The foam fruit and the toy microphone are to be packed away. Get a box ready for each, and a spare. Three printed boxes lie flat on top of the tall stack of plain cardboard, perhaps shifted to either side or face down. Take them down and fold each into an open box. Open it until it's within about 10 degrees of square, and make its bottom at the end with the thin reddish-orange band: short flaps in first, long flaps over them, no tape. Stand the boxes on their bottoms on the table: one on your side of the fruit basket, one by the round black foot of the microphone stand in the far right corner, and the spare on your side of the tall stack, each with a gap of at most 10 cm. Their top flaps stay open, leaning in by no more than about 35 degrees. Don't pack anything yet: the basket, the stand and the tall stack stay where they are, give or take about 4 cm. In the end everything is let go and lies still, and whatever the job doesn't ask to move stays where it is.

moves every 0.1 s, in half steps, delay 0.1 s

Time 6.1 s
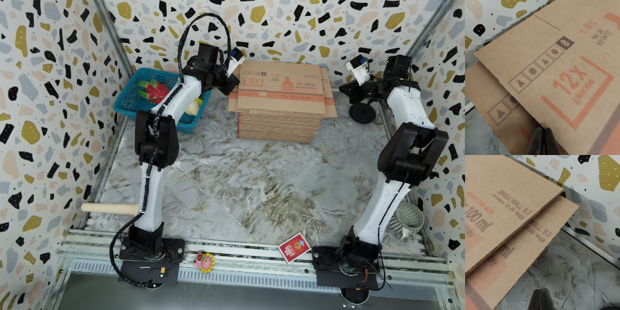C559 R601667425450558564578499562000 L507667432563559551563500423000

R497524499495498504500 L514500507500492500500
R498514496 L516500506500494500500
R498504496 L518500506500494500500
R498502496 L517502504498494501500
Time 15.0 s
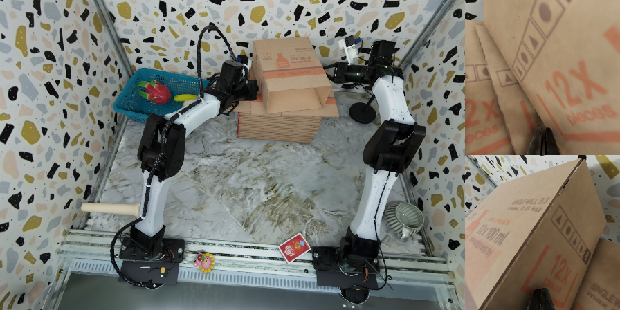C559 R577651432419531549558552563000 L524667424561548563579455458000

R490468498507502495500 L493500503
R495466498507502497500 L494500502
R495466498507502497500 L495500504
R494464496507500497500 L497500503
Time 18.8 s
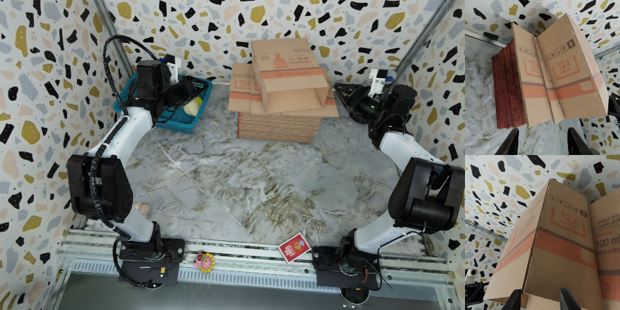C559 R586644404440508580549583528034 L478645402570535562559423476039

R513476475504526520508 L484436450507518471510
R506482478502526521508 L483438444507520469510
R500488474499528524500 L471440436503518466506
R497486482501522519500 L480442448506518472500
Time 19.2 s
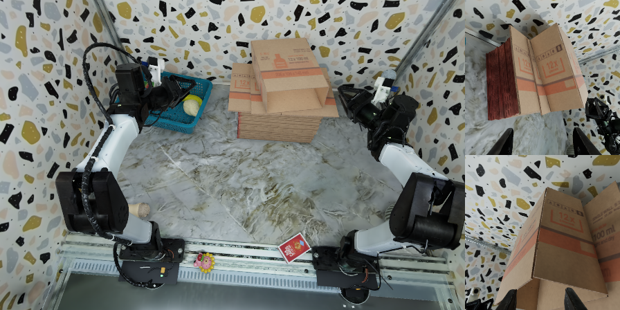C559 R587643398449505586543588521041 L470639396573527563549416479049

R490486491502524521506 L484438446506520472510
R485488500503528523506 L482440442506520472510
R476494499500530526500 L470442434502520469506
R487492499502526521500 L479448446504518474500
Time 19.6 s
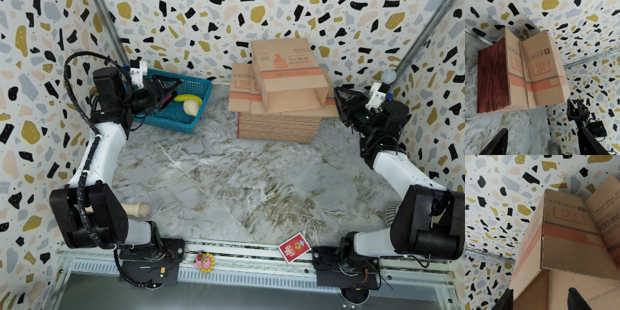C559 R582642396457503590535593514047 L460632389575518563536409482059

R482486503502532525507 L505460459506522482500
R474484506502538530507 L522474474507522491500
R474488504501532528500 L526484480508520494500
R484488504501534528506 L524486486509518496500
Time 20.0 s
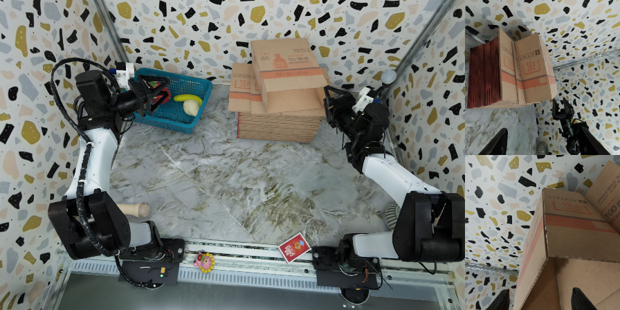C559 R574642396466503594527596507054 L455628385577512563529406483059

R498488505503536527506 L524488486509518496500
R498488505502536525500 L522486486510516498500
R493488503503530523500 L520488490508514499500
R509488511504528520500 L514492492504510500500
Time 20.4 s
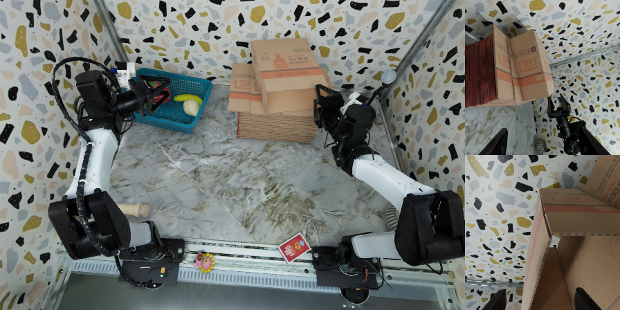C559 R568643396477503597517598501059 L457627384579510560527406480059

R517488519503526518500 L509496496502506499500
R517488525503522518500
R512486530503520518500
R508486529504518516500
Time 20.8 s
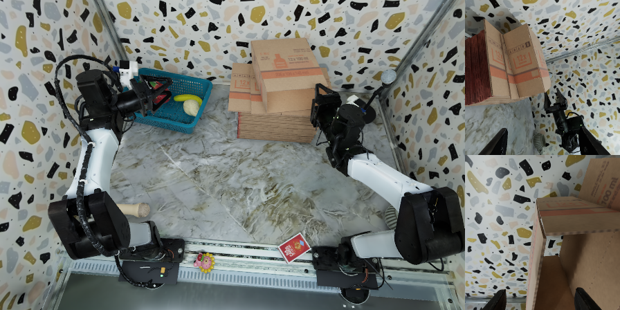C559 R569643398487503599511599498059 L458626383581509557526406477059

R506488526504516516500 L499502503
R506490519505512511500 L499502503
R507490512504508509500 L499502503
R506488510505506507500 L499502503
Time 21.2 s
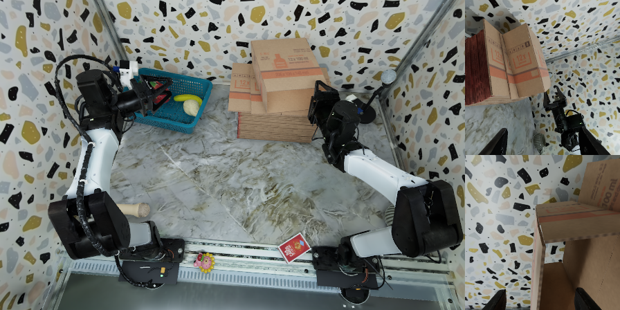C559 R569643400492503600506600497059 L458626383582509557526406477059

R504488509504506505500 L497502503
R504488509506504504500 L497502503
R503492507505504502500 L497502503
R502494504 L499502503
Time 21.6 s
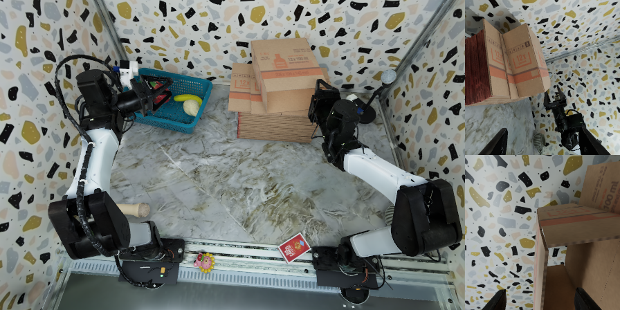C559 R570642401494503600504600498059 L458626383582509557526406477059

R501492502
R500490500
R498492501
R498496501
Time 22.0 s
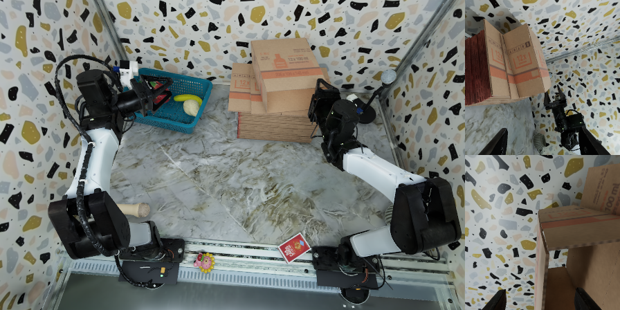C559 R570642401495501600504600499059 L458626383581509557526406477059

hold
hold
hold
R502500521 L502498499
R502500542 L504494498497502497500
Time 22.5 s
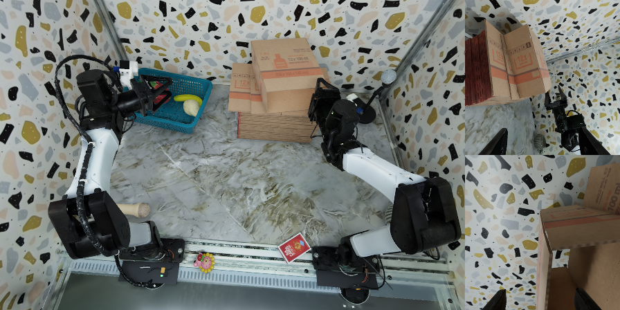C559 R570641401495500600504600500059 L458626383581509558526406478059

R501502560498500501496 L503492497496502495500
R498504564 L503488497496502495500
R500504563498500501493 L505484496498502494500
R500504563500498500495 L507482495498504494500
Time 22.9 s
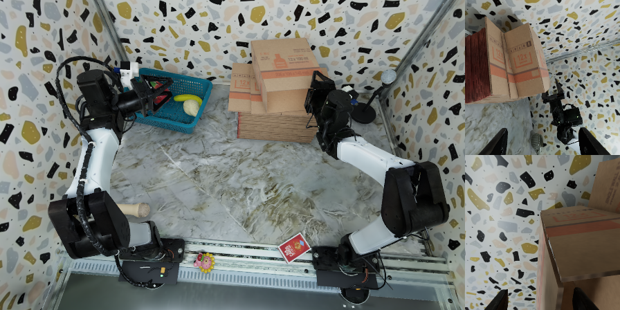C559 R568641409495500600503600500056 L458627383581509558525405480059

R502504542497498499472 L507478495500504494500
R507506521497498499474 L506476493500504494500
R508504503497500499461 L506476493500506496500
R509506501497500499474 L508472492502506495500
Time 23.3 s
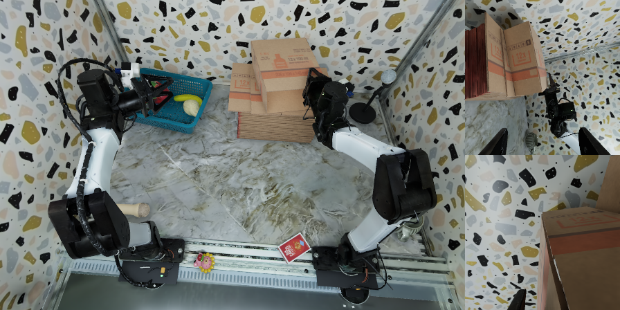C559 R567641417495500600503600500018 L459626383582509557521404485059

R509506501497500499492 L508472492502506495500
R511508500 L509476490500506494500
R511508500 L509474490502506495500
R508508499 L509472490502506495500
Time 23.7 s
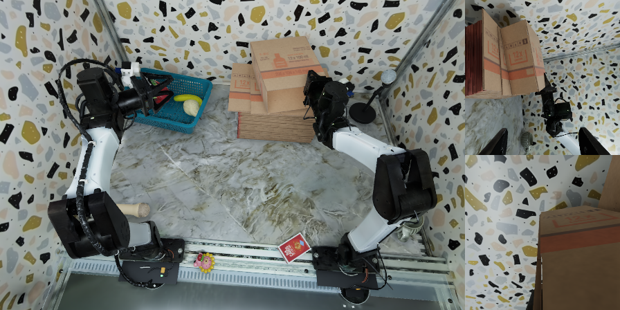C559 R567640417494499600502600501002 L460625383582508557519403487059

R506478498 L509470490505508496500
R503448497 L509470490505506496500
R502436495 L507472491507506497500
R502414490 L507474491505506496500
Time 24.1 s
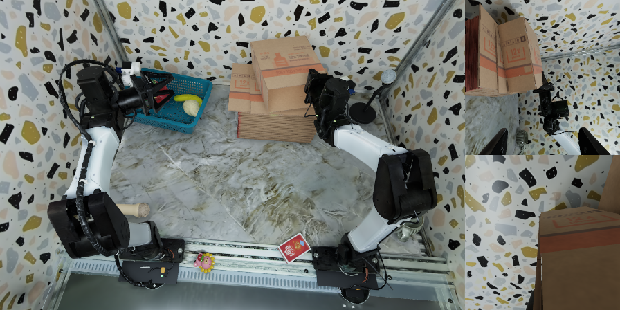C559 R567639419494502600503600498002 L460624382583508556516402490059

R503392486 L507474491506506498500
R502388484507500501499 L507474491506506498500
R500380478510500502499 L509472490506506498500
R496382474508500503499 L508472488505506496500
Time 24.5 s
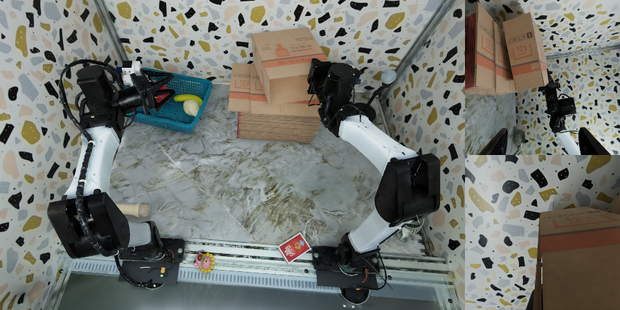C559 R567629419494504600505600496002 L461623382583507555514401491059

R482400462505484502499 L508472488504506494500
R471416451506470504499 L508470488504506494500
R454442437506456504499 L508470488505508496500
R446456434508448503499 L510470487505508496500
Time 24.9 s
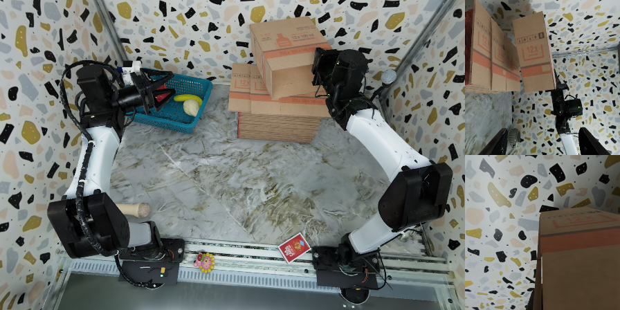C559 R566618416488504599505600496002 L461622382584506554511401493059

R438470430508444503499 L510470487505506496500
R433486428505440502499 L510470487505506496500
R431492427503440503499 L508470488505506496500
R430490425503440503499 L507468486505506496500
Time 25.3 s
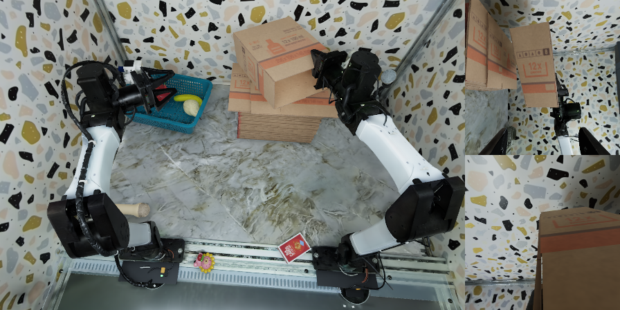C559 R559615408464503593504600498002 L462620382585505553509400496059

R431486423505440502499 L507466486505506496500
R432482420506438504499 L509468485505506496500
R434484419506438504499 L509468485507506495500
R436486419505438502499 L509468485507506495500
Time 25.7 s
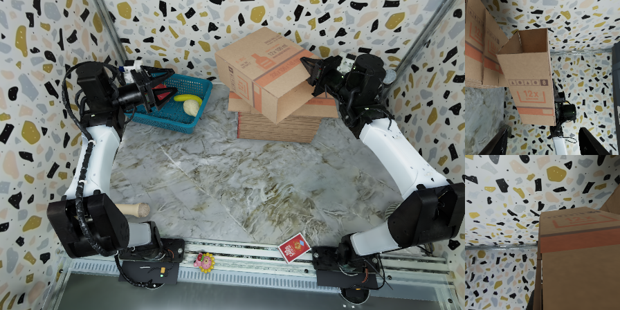C559 R550615400440503580503600498002 L463619381585504552506400498059

R435488417505440502499 L509466485507506495500
R437488416506440504499 L509468485505506496500
R438488413506440504499 L508470484505506496500
R438488413506438504499 L508468484505506496500
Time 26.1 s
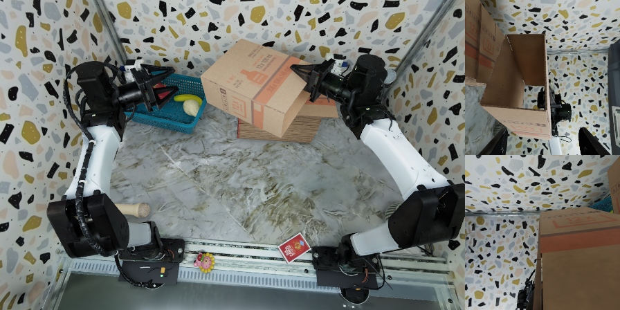C559 R541615392421503561502600498002 L463618381586503552503400500059

R438488413506438504499 L535470479506522498500
R439490417505438502499 L563472474507538497500
R437494422505442502499 L577474472508546499500
R441494431503446503499 L570486475506544498500
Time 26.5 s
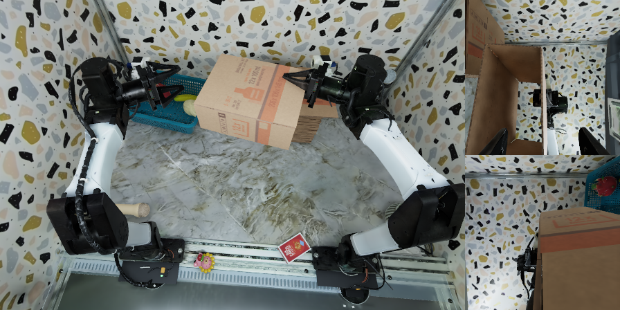C559 R534615382408501538501600499002 L470615379591501542501400501059

R450490443505454502499 L554488478504538498500
R467486457505468502499 L533486480506526500500
R480484472505480502499 L527484482508522499500
R485488480505488502499 L524486484506520500500
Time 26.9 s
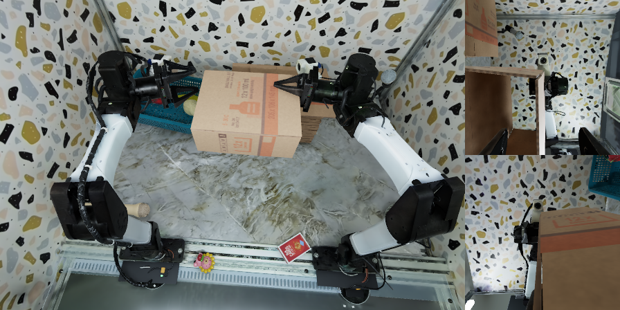C559 R528615376402501521501600499002 L478615378596501527500400502059

R488488486505490502499 L526488485506520500500
R488490488503492503499 L521488489506518500500
R489490489503494503499 L519490488506516500500
R490492491 L517490489506516500500
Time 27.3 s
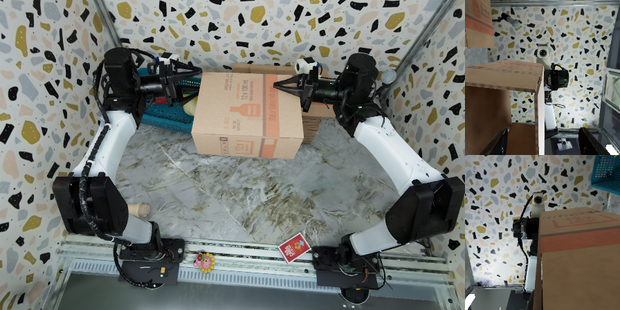C559 R528615374402501518501600500002 L482615377598500519500400501059

R494496496 L517490489506514500500
L517490489506514500500
L511490489506510500500
L505490491506508500500
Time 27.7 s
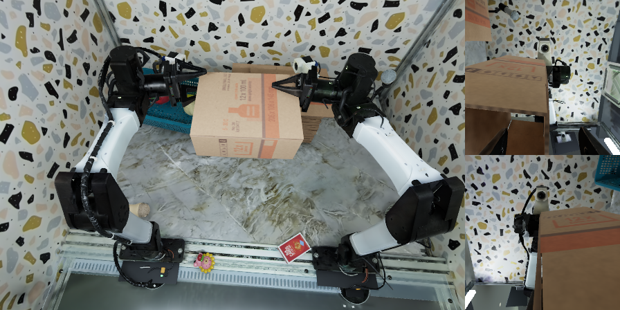C559 R527613373401499515499600502002 L485615376599500512500400501059

L500490494506506500500
L500490496506504500500
L498492496506504500500
L500492496506504500500
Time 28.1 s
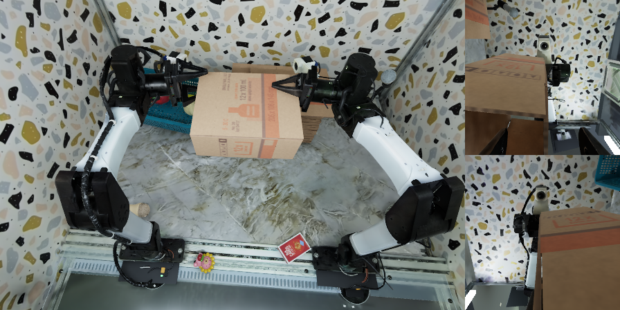C559 R527613373401499515499600501002 L486615375599500511500400501059

L498492496
L499494498
hold
hold
